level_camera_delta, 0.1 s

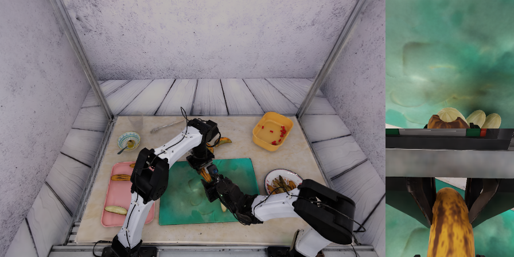R 56 785 408, -48 42 77, 84 -2 54, 38. L 32 779 447, 8 99 -14, 85 0 53, 24. Camera 888, -1 75 66, 100 1 0

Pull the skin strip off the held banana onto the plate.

R500477498494501498499 L500499497498500499499
